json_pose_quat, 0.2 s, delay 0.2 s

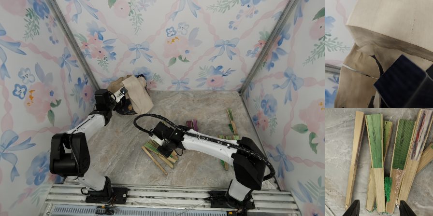R 211 23 110, 18 26 -95, 84 -55 0, 47. L 500 328 215, 92 6 -39, -27 -62 -74, 6. Camera -94 2 850, 62 4 -78, 3 -100 -3
{"right": {"position": [0.211, 0.023, 0.110], "rotation": [0.075, -0.869, -0.468, -0.143], "gripper": 0.047}, "left": {"position": [0.500, 0.328, 0.215], "rotation": [0.264, -0.757, 0.346, -0.487], "gripper": 0.006}}

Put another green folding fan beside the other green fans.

{"right": {"position": [0.229, 0.056, 0.083], "rotation": [0.089, -0.854, -0.487, -0.161]}, "left": {"gripper": 0.000}}
